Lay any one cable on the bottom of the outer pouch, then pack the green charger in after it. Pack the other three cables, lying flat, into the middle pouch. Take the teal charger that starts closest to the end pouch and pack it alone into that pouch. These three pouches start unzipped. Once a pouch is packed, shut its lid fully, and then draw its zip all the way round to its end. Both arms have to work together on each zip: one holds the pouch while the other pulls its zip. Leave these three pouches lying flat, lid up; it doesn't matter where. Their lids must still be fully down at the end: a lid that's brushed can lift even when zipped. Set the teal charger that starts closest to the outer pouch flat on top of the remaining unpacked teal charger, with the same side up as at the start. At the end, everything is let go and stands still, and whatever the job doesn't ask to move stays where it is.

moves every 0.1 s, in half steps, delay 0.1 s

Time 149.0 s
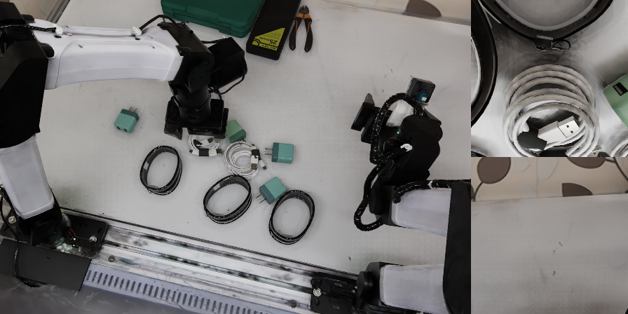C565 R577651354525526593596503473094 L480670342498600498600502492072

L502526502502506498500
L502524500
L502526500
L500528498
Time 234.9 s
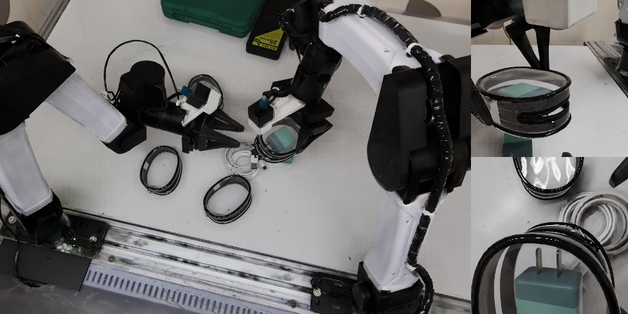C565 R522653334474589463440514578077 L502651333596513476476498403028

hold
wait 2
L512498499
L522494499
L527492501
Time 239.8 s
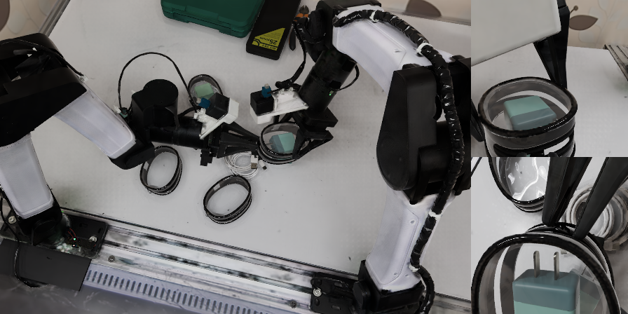C565 R524655332461584462470528591076 L510652330599515493493496400011

R497492515482564502490 L499488515505472497500
R495492515482564502490 L501488512505474497500
R495490515482566502490 L500488508505474497500
R496490511482564502490 L499488506505476497500
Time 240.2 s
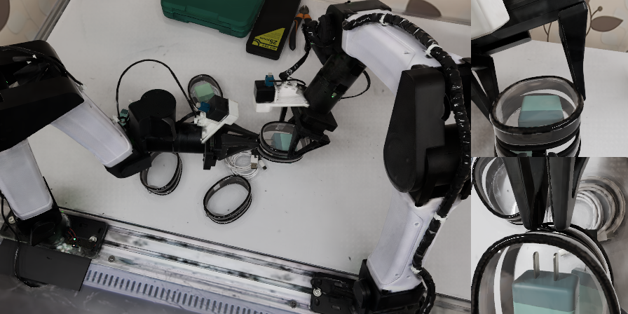C565 R524655333452581466496537593076 L510652332599516507508496400010

R493490508482562502490 L499488504505476497500
R493490508482562500490 L499488506505474497500
R492490510482564500490 L498488509505474497500
R489490515482566502490 L498488509505474497500
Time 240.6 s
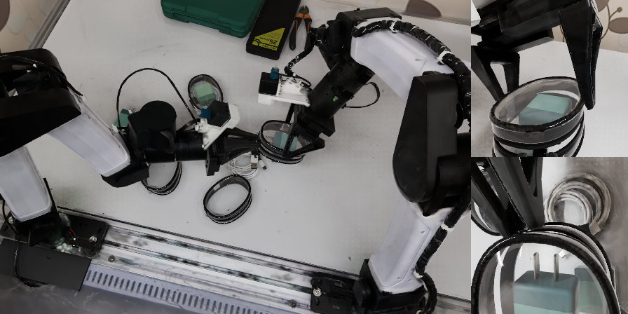C565 R523655332447580471520545587076 L510652331597516518519496402010

R487488515482566502490 L498488511505474497500
R487488515482566500490 L496488511505472497500
R485488517482562500490 L496488511505474497500
R482488522484560499490 L496488509505474497500
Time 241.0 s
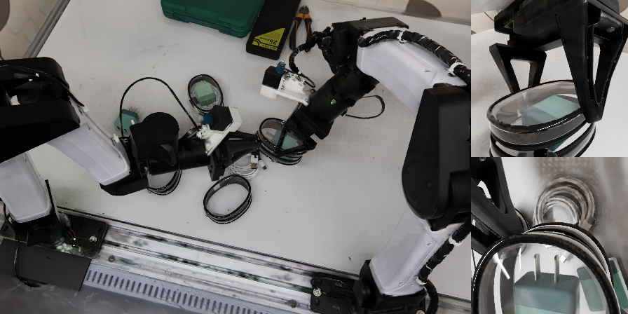C565 R522654332444580478541550576076 L510652331595516528529497404010

R481490526486556501490 L495490507506478499500
R483490528490552500490 L496492503506482499500
R482490530494544501490 L498490500506486499500
R484490530496538501490 L498492498504490499500
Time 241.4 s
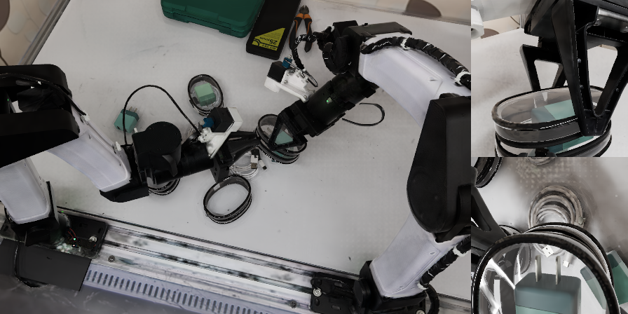C565 R520653333442580485560555558076 L509651333590516541542498409009

R484492530498532500490 L499492496504492499500
R484492532500530500490 L501494494504494499500
R484494532502524502490 L504494491
R485492534504518501490 L506494491
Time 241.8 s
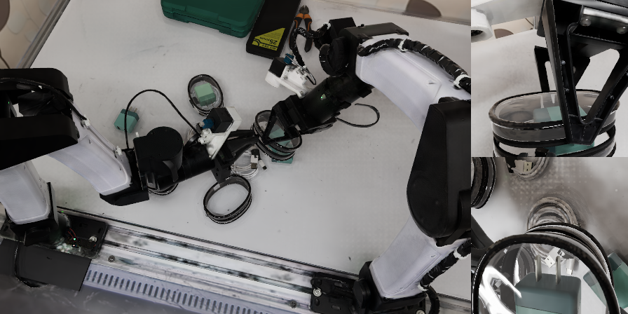C565 R519653335441580488568557547076 L509651334586515548549499413009

R485492536506516501490 L508492488504504499500
R483492538506516501490 L507492486504504499500
R484492540506520499490 L509494484504502499500
R483492544506524499490 L509494484504500499500
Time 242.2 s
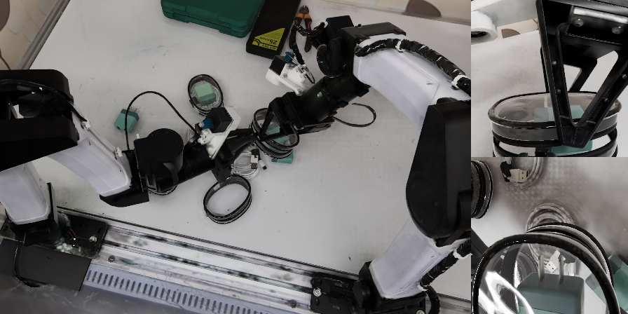C565 R518653335442580489571557542076 L508651335585515550551499414009

R481494547504530497490 L509494486504498499500
R482494551504536497490 L511494485502496500500
R483492555503544495490 L513492485504492499500
R484492559503554493490 L514490487504490497500
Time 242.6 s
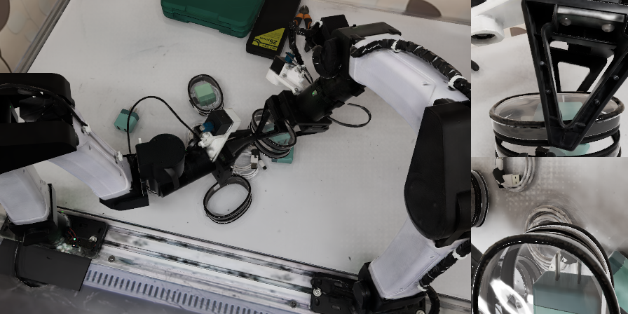C565 R517654335444582489576557531076 L507652335582516555556500417009

R486490562504560491490 L516488488504486497500
R491490565506566491490 L520486490503486495500
R496492566506568491490 L524486489501486496500
R496494570508570490490 L526486488501486494500
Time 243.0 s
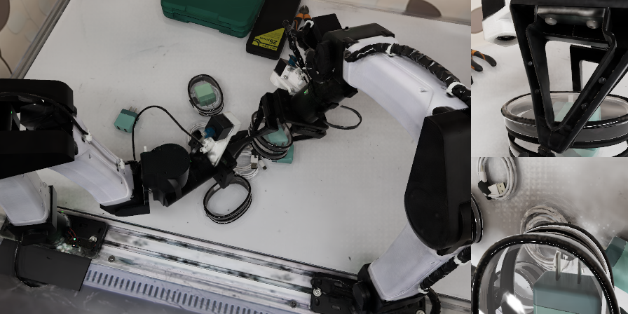C565 R516654335450586493586551506076 L506652335574517565566503425008

R497494566510568488490 L524486489501484494500
R501496561511566485490 L524488487501486494500
R503494561511566485490 L522488489500484492505
R502494559511568485490 L523488491500484492500
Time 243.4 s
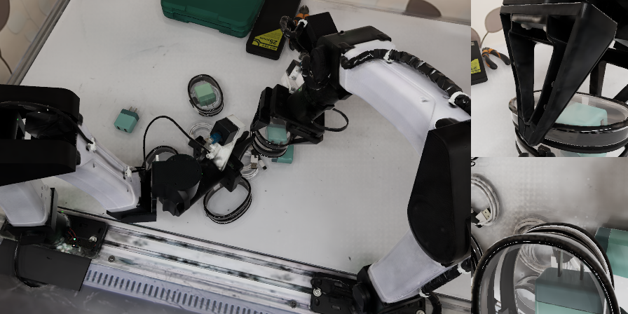C565 R516654336457590499589542481076 L507652334566516573574503432008

R502496559511568483490 L521488494500482492500
R502494557511574483490 L521486494501480494500
R497494556511570483490 L519486494501480494500
R495490554511566483490 L520484496500480492500
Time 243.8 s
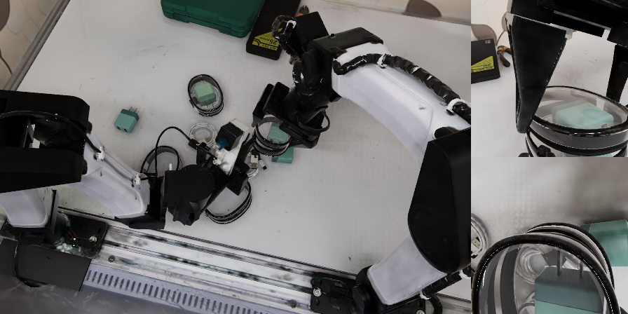C565 R517655337469595505584530455076 L507652334558516580581505441008

R491488553511564483490 L518484498500478490500
R491490553511568483490 L520484500500478492500
R488494551509576486490 L518488500501476494500
R487498544507570486490 L516494501499478494500
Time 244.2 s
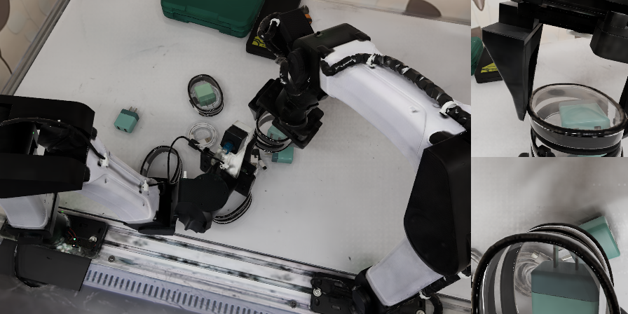C565 R518653339483598511573520435076 L508651334548514587587504451008

R485498536505564485490 L516498499499478494500
R486498532505562485490 L516498499497478495500
R487500527505560485490 L514500499497478495500
R488500523507560484490 L512502499497478496500
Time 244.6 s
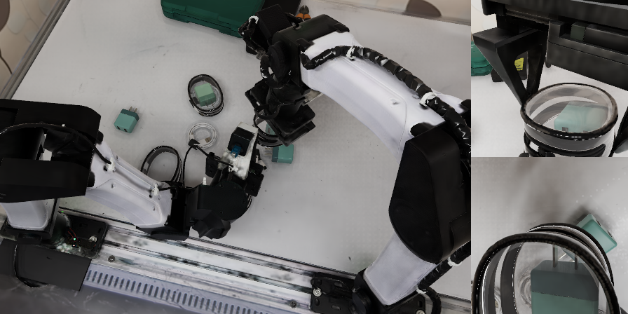C565 R518653340495599511556512418076 L508650333538513591592504461008

R484502522507558482490 L513504501497478496500
R481502518507556482490 L511506504499478496500
R479504517507548484490 L509506504497480496500
R481504514506540489490 L509508502498484498500
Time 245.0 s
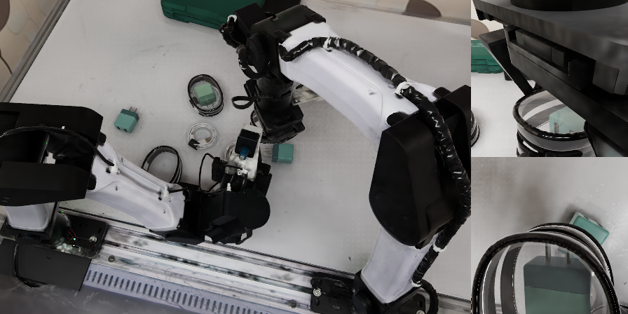C565 R517652342509599510532506406076 L509649333527512596596503473008

R484504512507528494490 L509508502498490498500
R486506513507516496490 L509508502
R486506513508510498490 L507508505
R485506515508506500490 L507510505
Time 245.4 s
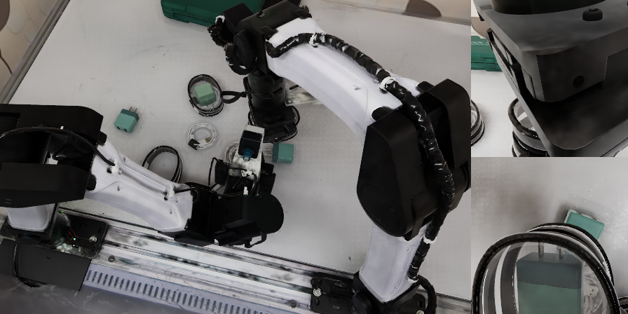C565 R516652341513599508523505403076 L509649333524512596597503476007

R487504515508504500490 L508508507
R487504515508502500490 L507508505
R485504515508500500490 L505506505
R484502513509500502490 L505504503
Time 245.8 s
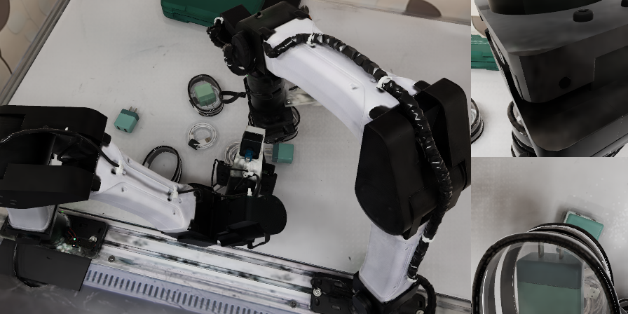C565 R516653342515599508521505402076 L509650333522512597597501477007

R486500511507500503490 L504502501
R488500511505500503490 L506500501
R488500509505500505490 L506500499
R489500506 L506500499
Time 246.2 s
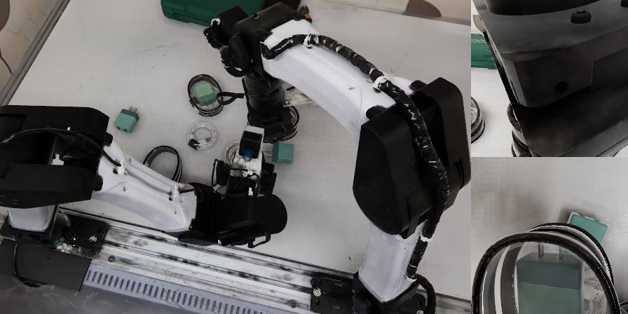C565 R516653342515598510521507403076 L509650333521512597598502478007

R491500504 L508500498
R492500502 L507500496
R492500502 L507500496
R492500502 L507500496
R494500501 L507500496
R494500501 L509500496
R494500501 L509500496
R494500501 L509500494
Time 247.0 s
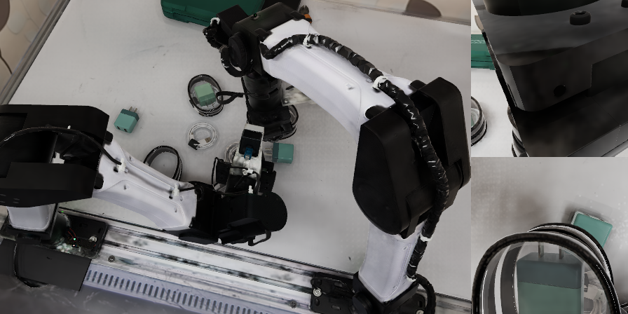C565 R516653343515598511521508403076 L509650334521512597598503479007

R494500499 L509500494
R494500499 L507500494
R494500499 L507500494
R494500499 L507500494498504498514
R494500499 L507500494498504498512
R494500499 L507500494500504498507
R497502495 L504490497
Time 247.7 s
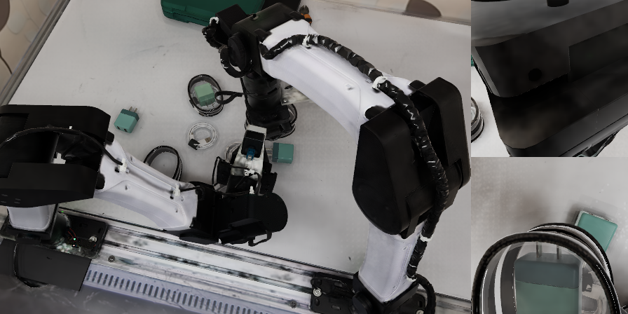C565 R515653344515598513522509403076 L509651334522514596597504477018

R497502495 L502490498501500494500
R497502495 L502490498500500492500
R497500495 L499488488500500492500
R497502495 L497488478500500492500
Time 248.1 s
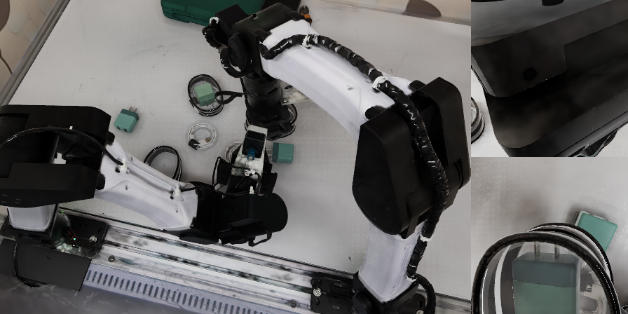C565 R515653344515598513522509403076 L509651334522514596597506477018

R497502495 L496488470500500492500
R497500496 L495486466500500492500
L495484466500500492500
R500494510 L493482469501500494500
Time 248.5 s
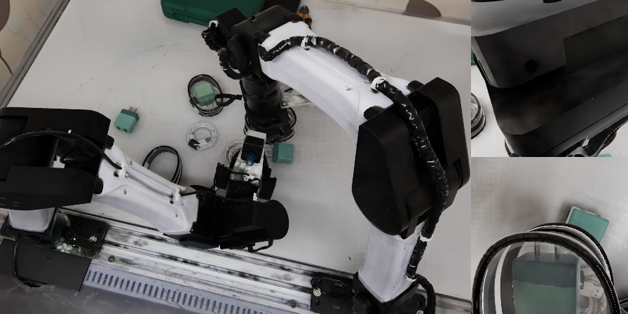C565 R515654341514599509522505403076 L509652331522513597597505477019

R501494514506502501490 L493482467501502494500
R502494518508502500490 L493480467501502494500
R503494522510502500490 L493480467501502494500
R506492527512504499490 L494480473501502494500
